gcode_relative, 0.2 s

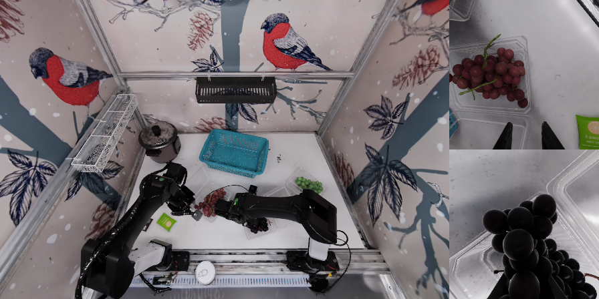R 187 -64 64, 41 -33 -85, -40 -90 16, 30. L 184 199 130, 7 -33 -94, -73 63 -27, 26. Camera -126 53 880, 64 0 -77, 0 -100 0

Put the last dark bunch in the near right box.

T1 G91 G1 X-0.5 Y-0.4 Z-4.7 A0.4 B1.8 C-0.5 S23.6
T2 G91 G1 X0.0 Y0.0 Z0.0 A0.0 B0.0 C0.0 S25.8
